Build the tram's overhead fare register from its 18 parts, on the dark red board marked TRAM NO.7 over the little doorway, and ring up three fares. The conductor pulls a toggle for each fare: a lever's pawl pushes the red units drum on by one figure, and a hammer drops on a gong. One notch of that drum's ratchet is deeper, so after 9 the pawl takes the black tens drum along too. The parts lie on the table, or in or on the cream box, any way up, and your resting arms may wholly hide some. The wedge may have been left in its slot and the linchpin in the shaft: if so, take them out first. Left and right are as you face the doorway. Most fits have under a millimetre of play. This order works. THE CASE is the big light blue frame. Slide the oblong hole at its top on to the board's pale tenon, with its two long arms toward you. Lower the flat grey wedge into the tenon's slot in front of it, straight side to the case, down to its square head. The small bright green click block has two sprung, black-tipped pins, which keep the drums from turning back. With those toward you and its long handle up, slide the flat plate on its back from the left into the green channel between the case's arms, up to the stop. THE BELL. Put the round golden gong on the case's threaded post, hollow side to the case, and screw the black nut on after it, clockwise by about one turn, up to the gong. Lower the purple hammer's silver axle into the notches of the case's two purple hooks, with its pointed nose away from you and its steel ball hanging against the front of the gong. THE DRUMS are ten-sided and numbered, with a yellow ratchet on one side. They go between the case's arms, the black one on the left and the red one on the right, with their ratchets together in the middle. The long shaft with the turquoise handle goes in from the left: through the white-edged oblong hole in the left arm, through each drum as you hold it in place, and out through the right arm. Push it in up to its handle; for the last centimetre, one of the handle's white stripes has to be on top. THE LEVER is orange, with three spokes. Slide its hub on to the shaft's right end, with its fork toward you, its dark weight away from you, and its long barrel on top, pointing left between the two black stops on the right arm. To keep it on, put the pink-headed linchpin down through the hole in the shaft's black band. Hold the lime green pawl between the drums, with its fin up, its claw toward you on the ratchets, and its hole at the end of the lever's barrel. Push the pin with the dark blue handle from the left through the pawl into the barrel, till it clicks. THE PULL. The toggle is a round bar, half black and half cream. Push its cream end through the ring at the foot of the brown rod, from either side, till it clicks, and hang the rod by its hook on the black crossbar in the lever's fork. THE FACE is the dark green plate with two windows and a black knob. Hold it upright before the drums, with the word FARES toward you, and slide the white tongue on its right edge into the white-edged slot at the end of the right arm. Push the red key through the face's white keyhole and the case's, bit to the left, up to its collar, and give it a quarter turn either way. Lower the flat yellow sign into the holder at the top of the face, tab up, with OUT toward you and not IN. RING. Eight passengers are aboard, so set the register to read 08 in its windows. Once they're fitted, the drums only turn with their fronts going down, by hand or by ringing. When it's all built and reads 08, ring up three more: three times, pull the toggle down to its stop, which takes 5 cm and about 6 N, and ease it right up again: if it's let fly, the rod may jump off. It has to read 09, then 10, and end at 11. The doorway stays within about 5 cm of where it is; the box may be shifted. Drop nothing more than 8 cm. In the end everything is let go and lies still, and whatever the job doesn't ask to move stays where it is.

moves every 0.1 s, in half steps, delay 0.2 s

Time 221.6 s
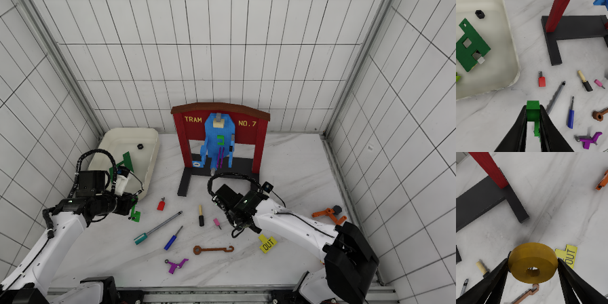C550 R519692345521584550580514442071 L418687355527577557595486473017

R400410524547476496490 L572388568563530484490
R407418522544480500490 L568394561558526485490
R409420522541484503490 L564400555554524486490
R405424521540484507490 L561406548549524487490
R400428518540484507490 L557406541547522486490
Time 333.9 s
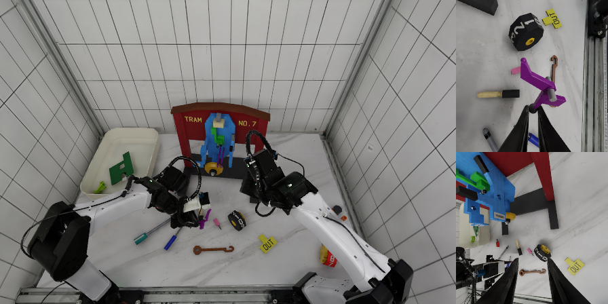C550 R516664353480580556591537479042 L473702339556582490517477404013

R449486475522534496500 L525500523502502480490
R450490478526532497500 L519498516502504484490
R450494480529532500500 L514496510501504488490
R469490491525526499500 L512498508501504490490
R467492491529524502500 L510500507502502492490
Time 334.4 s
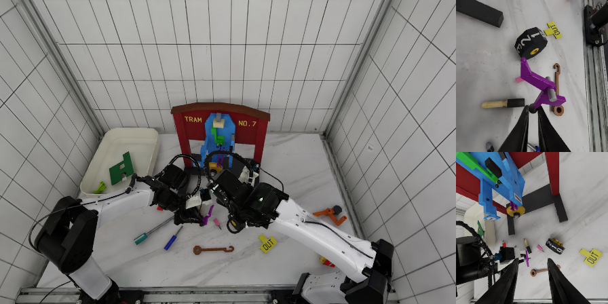C550 R503663346487576563588538473042 L476703342562577490515476404013

R460492487534522505500 L509500507502502492490
R442498476537518508500 L507500506502502494490
R457502484530516504500 L503502503
R466516486530516504500
R468526481534516503500
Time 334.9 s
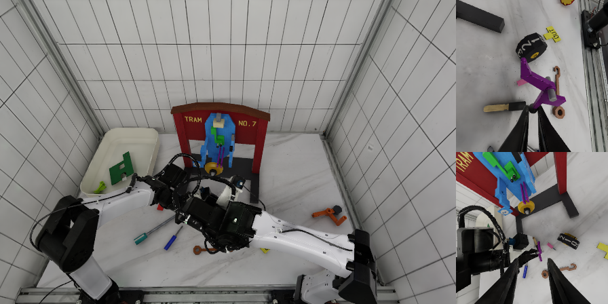C550 R489664338489566575585545473042 L477702343565575490514476404013

R459536470538512504500
R465528476532510503500
R476532483534510503500
R482538483538510504500
R482556474543510502500
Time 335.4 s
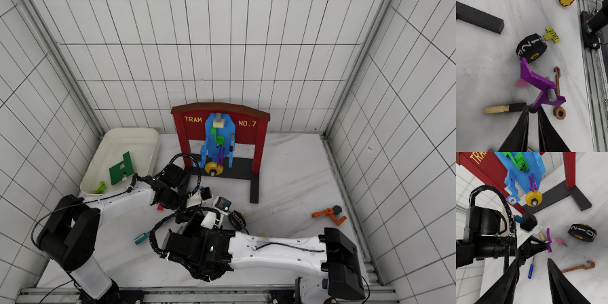C550 R480671331488555582583551478042 L477702343566575490513476404013

R486544477535508499500
R499544487535508499500
R516542494537508500500
R522554494539508494500
R517546492533506493500
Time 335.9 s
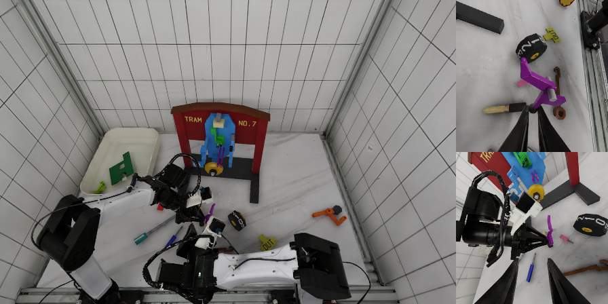C550 R476682326489540591581556485042 L477702343566575490513476404013

R517532499530506496500
R522520504528506497500
R526518505524506494500
R522520504522504489500
R518512503520504489500
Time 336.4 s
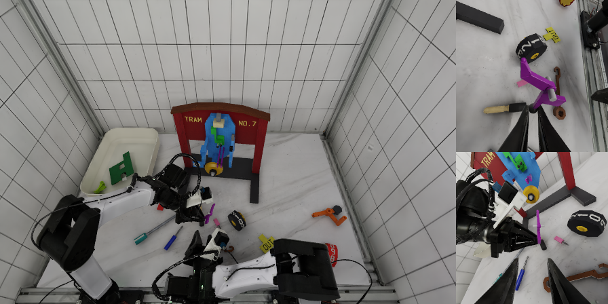C550 R479692325491528595582557491042 L477702343566575490513476404013

R514506508518504488500
R513502512516504488500
R514500516514504487500
R513502520512504487500
R514500525510504486500
